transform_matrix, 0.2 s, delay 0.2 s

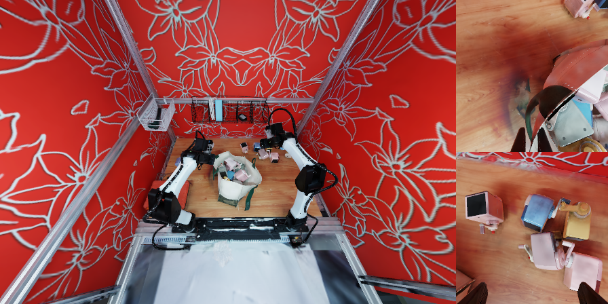R 487 -206 201, 57 12 -81, 20 -98 -1, 80. L 354 180 198, 51 -29 -81, -32 -94 13, 10. Camera -149 80 879, 64 -1 -77, -1 -100 1
right matrix: 0.798 0.198 0.569 0.487 0.158 -0.980 0.120 -0.206 0.581 -0.006 -0.814 0.201; gripper: 0.080
left matrix: 0.799 -0.318 0.511 0.354 -0.188 -0.939 -0.289 0.180 0.572 0.134 -0.809 0.198; gripper: 0.010

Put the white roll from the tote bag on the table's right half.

right matrix: 0.822 0.389 0.416 0.381 0.345 -0.921 0.181 -0.153 0.454 -0.005 -0.891 0.278; gripper: 0.081
left matrix: 0.799 -0.317 0.511 0.354 -0.188 -0.939 -0.288 0.180 0.571 0.134 -0.810 0.198; gripper: 0.000
